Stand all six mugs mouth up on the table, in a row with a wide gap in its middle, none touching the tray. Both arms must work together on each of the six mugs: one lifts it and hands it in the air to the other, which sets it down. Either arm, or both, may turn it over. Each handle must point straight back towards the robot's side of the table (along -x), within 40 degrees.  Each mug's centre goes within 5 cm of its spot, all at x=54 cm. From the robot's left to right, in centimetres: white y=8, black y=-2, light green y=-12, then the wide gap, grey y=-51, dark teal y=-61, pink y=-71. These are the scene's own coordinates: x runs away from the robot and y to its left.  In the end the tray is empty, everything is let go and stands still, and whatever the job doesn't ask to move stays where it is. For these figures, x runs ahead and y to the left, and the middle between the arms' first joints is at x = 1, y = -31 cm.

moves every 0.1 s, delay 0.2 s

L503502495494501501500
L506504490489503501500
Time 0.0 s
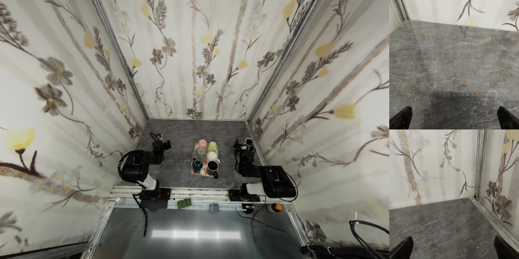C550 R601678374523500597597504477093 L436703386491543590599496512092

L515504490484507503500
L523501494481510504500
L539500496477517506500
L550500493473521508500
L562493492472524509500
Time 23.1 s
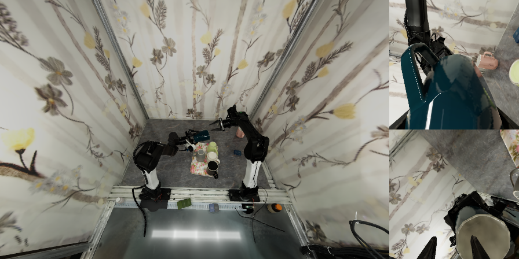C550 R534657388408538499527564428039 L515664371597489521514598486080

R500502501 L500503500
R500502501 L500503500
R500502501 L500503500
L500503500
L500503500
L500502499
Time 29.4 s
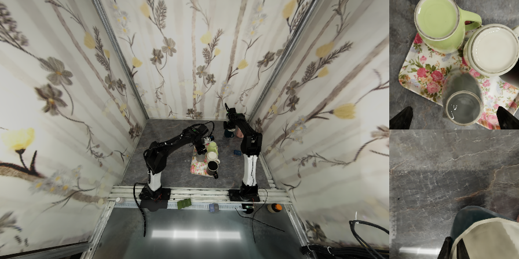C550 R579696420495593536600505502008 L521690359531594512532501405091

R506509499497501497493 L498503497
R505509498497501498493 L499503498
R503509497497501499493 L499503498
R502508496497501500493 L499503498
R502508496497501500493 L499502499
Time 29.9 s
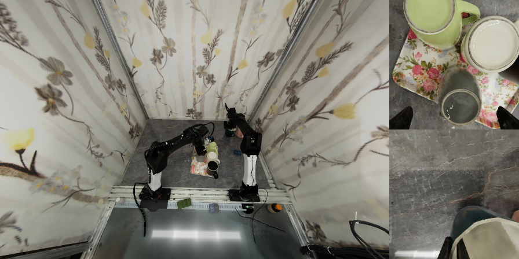C550 R580697421498593537600502501008 L520691358529595509531500405091

R502508496497501500493
R502508496497501500493
R502508496497501500493
R502508496497501500493 L501498501
R502508496497500500493 L501498501
R502507496497500500493 L501498501
R502507496497500500493 L501498501
R502508496497501500493 L501498501
R501508496497500500493 L501498501
R501508496497500500493
R501507496497500500493 L501498501
R501507496497500500533 L504500502503500497500
R501507496497500500533 L508502504505500495500
R500505496497500500523 L506514502505500495500
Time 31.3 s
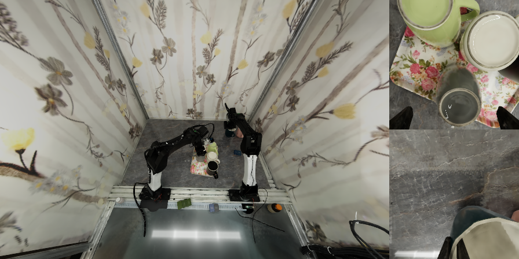C550 R581697421498593537600502501012 L520692358528596509531500405091

R495493498 L505521501504500496500
R492485501503499501500 L502525500503500497500
R493485502504499501500 L502527500502499498500
R494485502504499501500 L500523499501499499500
R494486502504499501500 L499520498499499501500
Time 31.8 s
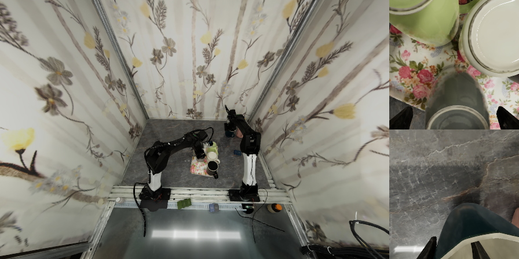C550 R583703420500595531600500499039 L519702356529595509530500405091

R494486502504499501500 L500512500
R496487502504499501500 L500509500
R498491502 L500508500500499501460
R500497501 L499508499499499501460
R500503501 L499508499499499501460
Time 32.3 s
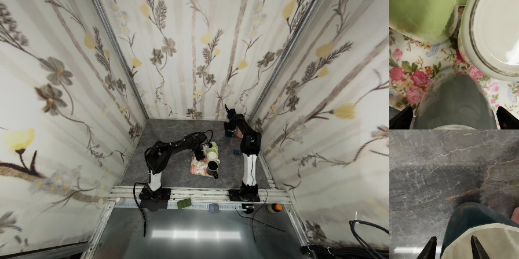C550 R582699420499594533600501500039 L519707356529595509530500404083

R500505500 L499508499499499501460
R500504500 L499508499499499501460
R501496492497500500500 L494500494497499503490
R502488484494500500500 L489492488494499505490
R495461487500499504500 L493475489492497500490
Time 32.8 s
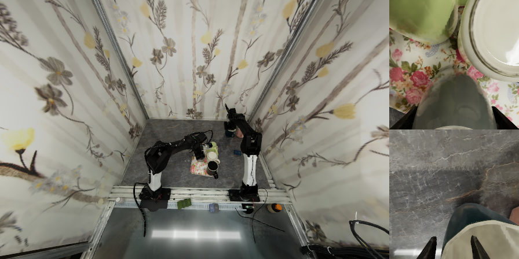C550 R582698420499594535600501500039 L519707356530595509530500404076

R487433495509498509500 L497457491491495495490
R477423499516497518500 L497448503490488487490
R469426498518496525500 L499441516490481479490
R465446494515495529500 L494442525490475474490
R463468492512495532500 L493445527489473472490
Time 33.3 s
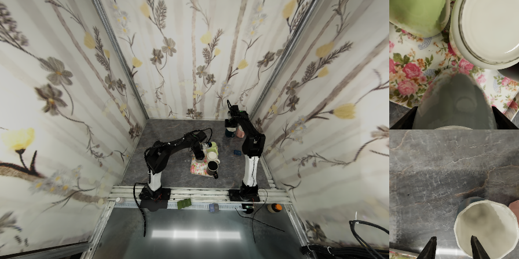C550 R578683417490591540599510503039 L517702353530595501535490407076

R463480492510494533500 L499448525489475469490
R463478493512494534500 L505451524490476467490
R463467495515494534500 L510453522490479464490
R461459493517494535500 L514452521491480463490
R461455491517492535500 L519448521492483460490
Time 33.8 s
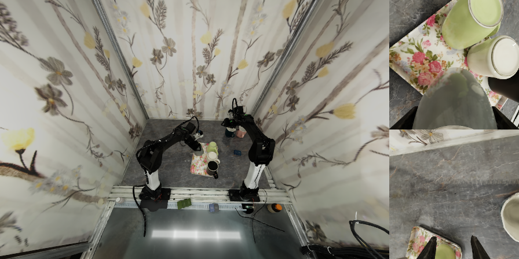C550 R565674410457576549590543512039 L512692364554584502559464428076

R460456487516491535500 L523443521493484459490
R463458484515490535500 L524438520493487458490
R465459481514488534500 L523435520494488457490
R468460479513488532500 L517433520494488458490
R471459479513488531500 L512431519493488459490
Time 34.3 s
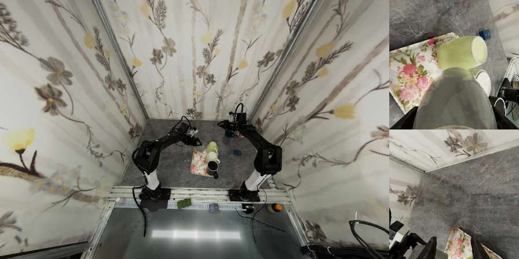C550 R553665402430546554565572523039 L514689370578562507558431456076

R475461479512488528500 L504428521493488460490
R479461479511489526500 L499425522494487461490
R482464480510490523500 L495425522495487462490
R484467479508491521500 L493427521495488463490
R486470480507492518500 L495431518496490466490
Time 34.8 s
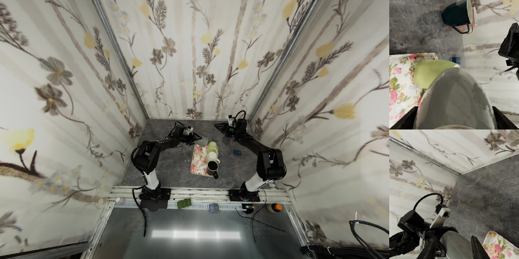C550 R545659393414515549535587534039 L515683377593533518536407489076

R487474481506493516500 L497437517496492468490
R488478485505495513500 L501448515497494473490
R489483488503496511500 L502458514497495477490
R488489491502497507500 L503464511500496482490
R487495493501497505500 L503468509502498486490
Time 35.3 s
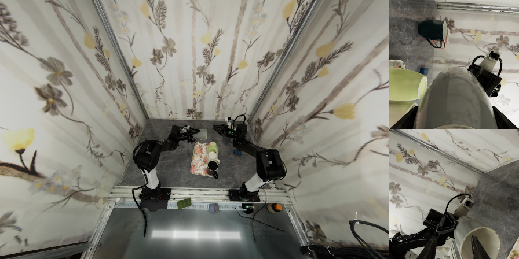C550 R540653386409497542514591539039 L514673384595508529505401512076

R490498497500498503500 L502469506506498490490
R495499501 L502468504509499492490
R499501504 L501467503511499493490
R500501504 L501467503512499494490
R500502505 L500468503512499494490
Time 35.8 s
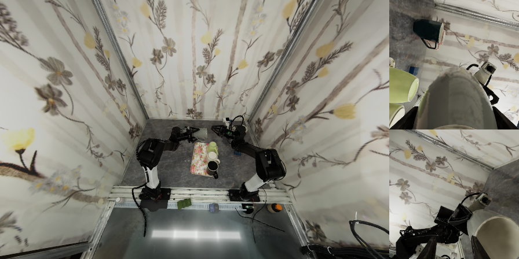C550 R536651382408492538508592539039 L515673386595504531496403523076

R500503505 L500469503513499494490
R500504505 L500470502512499495490
R500504504 L500474502511499496490
R500503503 L500479502508499497490
R500501502 L501483501506500498490
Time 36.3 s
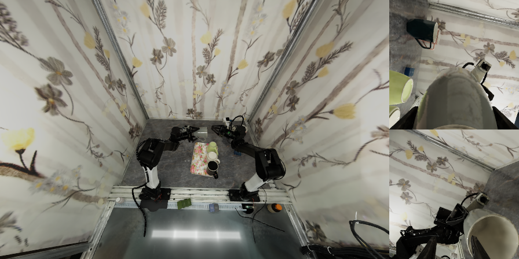C550 R536651383408491538508591540039 L515670386595500531493402519076

L500488500504500499490
L500493500
L500496499
L500496499
L500497499
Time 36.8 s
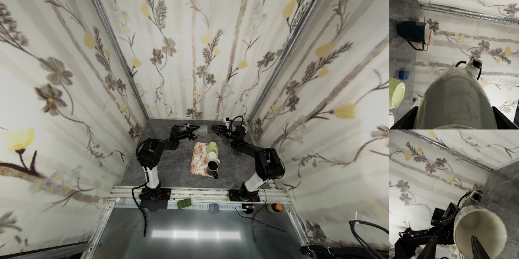C550 R536652384408491539508592539039 L515666387595496531491401513076

L500497499
hold
hold
L500503501
L500503501
L500503501
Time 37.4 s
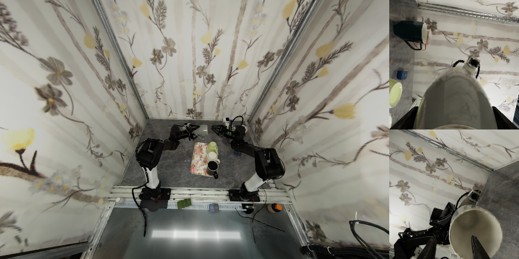C550 R536652383408491539508592539039 L515664386595495531491401511076

L500504500
L500503500
L500503500
L500502500
hold
hold
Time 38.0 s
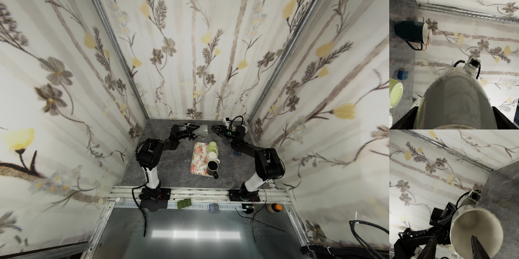C550 R536652383408491539508592539039 L515664386595495531491401512076

R493499505500502500500
R485498509500504500500
R475499508501502500500
R470500506
R473501503501500499500
R478501501501499499500
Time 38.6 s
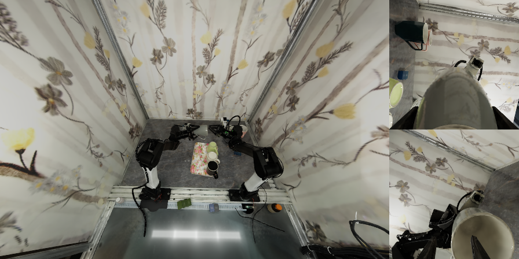C550 R530652384408491538507592539039 L515664386595495531491401512076

R489499502501500499460
R496499504501501499460
R500499504501502499484
R500497503501501500493 L500502501
R500498503501501500493 L500502500
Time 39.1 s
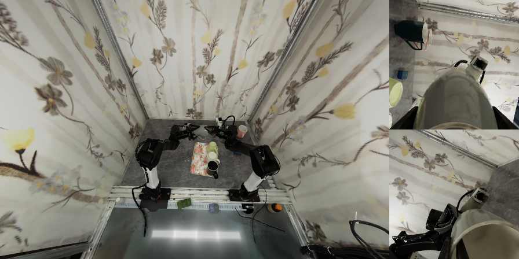C550 R523653384407492537507592539007 L515664386595495531491401512075

R500497503501501500493
R500497503 L499502500500500500517
R500498503 L500502500500500500517
R501497502 L500502500500500500516
R501492500503501501493 L500504500
R501492499503500501493 L500503500
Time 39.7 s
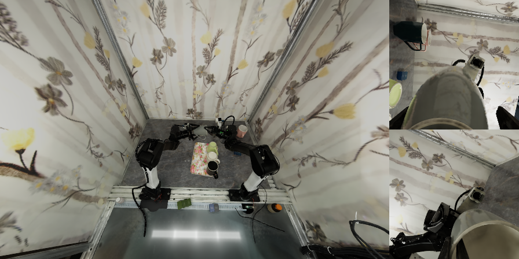C550 R523654384407493537508592538007 L515664386595495531491401511090

R501492499503500501493 L500503499
R510496497500499499493 L496502497499502500500
R518500495498497498493 L491501495500503500500
R526513503494501493493 L484502494500503500500
R534525513490505488493 L479502493500503500500
R530533518489508481493 L471502495
R522536516488507478493 L468500495
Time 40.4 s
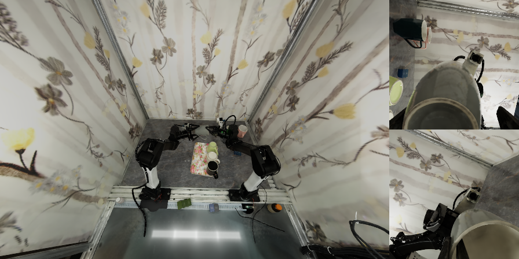C550 R527656386408497539512593535007 L514664385596495529492401511091

R516533513490506474493 L465498496500499500500
R515530512492505472493 L464501498499498500500
R518531514492505468493 L466500500499497500500
R520535516490505465493 L469498501499497500500
R522540517488504463493 L474497500498497501500
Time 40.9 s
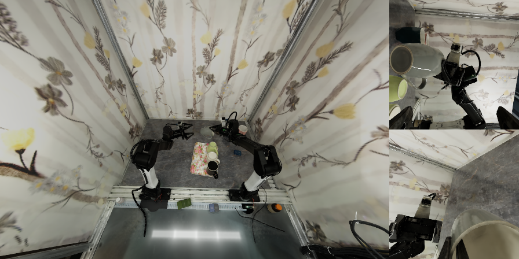C550 R535667396418528549542588521007 L501661387595492531490401504091

R523543515486503462493 L477498499498497501500
R524542511485502462493 L480501499497497501500
R524538508485501462493 L482506500495497501500
R527534506485501462493 L486510501494498501500
R530531505485501462493 L488511501494498500500
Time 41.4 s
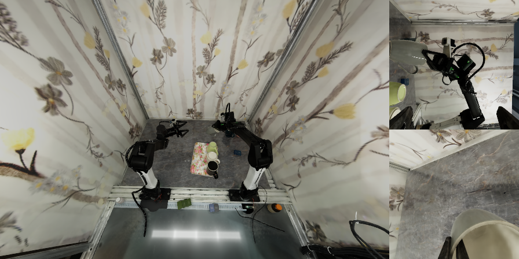C550 R543676408444565551579561508007 L491655388593489536490401496091

R532528504486502464493 L492512500493499500500
R532526504487502466493 L494512499493499500500
R530524504490502470493 L496513499493500500500
R527522506492502473493 L496513499493500500500
R517526507495501481493 L496513499493500500500
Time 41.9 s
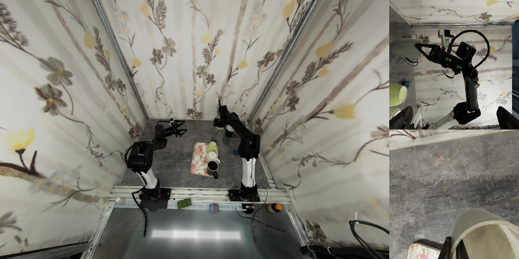C550 R551683418479587545597523501007 L488654389592489538490401495091

R507529510498500488493 L496513499493500500500
R503536502496500493493 L497511499494500500500
R502538498495500496493 L498508500495500500500
R503537494494500497493 L499505500496500500500
R504537491493500497493 L500504501497500500500
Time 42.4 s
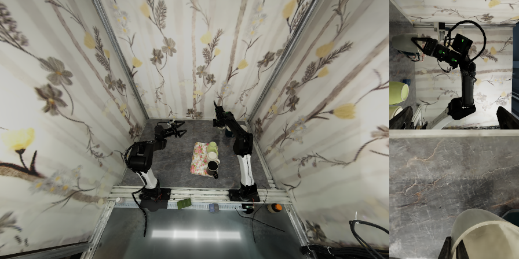C550 R555691423496590544600504500007 L488656388592490538490401498091

R504528492494500498493 L500503501
R503520493495500498493
R503515494496501499533
R503513494496501499533
R502514492496501499523
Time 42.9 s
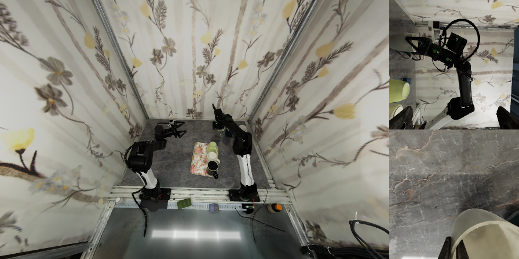C550 R556698422498591541600502501011 L487657388592491538490401501091

R502515489494501499500
R502515489494501499500
R502512490495501500500
R504501482493501499508
R505490475491501498508
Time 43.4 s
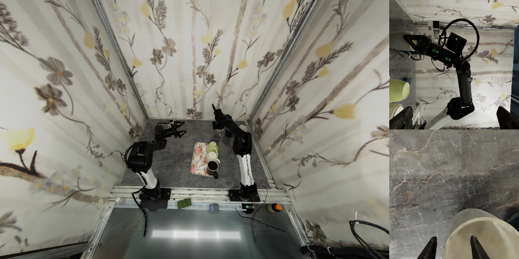C550 R556699423499591542600501501039 L487657388592491538490401501091

R502457479498501500511
R498428485506501503508
R491416474510499504511
R486415461512497504508
R482438440507495503511
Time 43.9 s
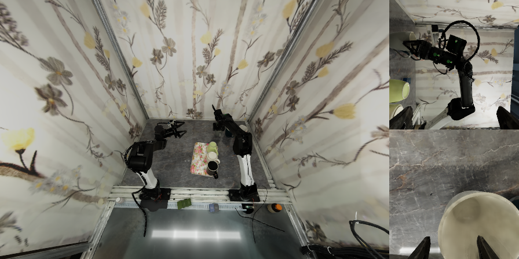C550 R557696416500594535600499501055 L487657388592491538490401501091

R479466429501494501508
R480488427498494500511
R482496429498495500507
R485496430499496501511
R487491431502496503508
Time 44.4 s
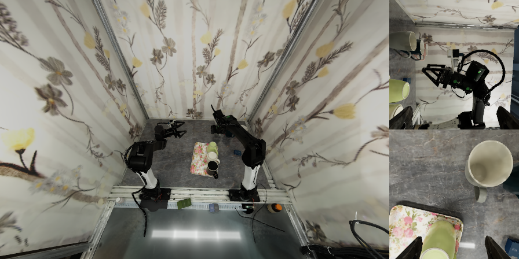C550 R549680390496593537599500512073 L487657388592491538490401501091

R488492432503497504511
R490496431502497504508
R490503432501496503507
R492508433500495503500
R493511440500495503500
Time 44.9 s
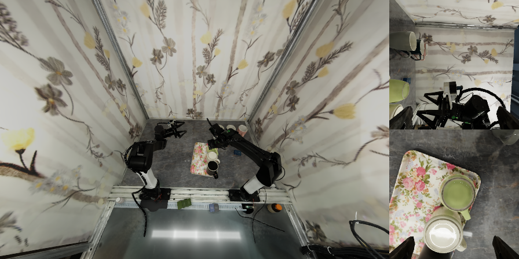C550 R543682358493594533597500523090 L487657388592491538490401501091

R493510447500495503500
R493511460501497503500
R493513468501497503500
R499515479500499501500
R502515487499500500500
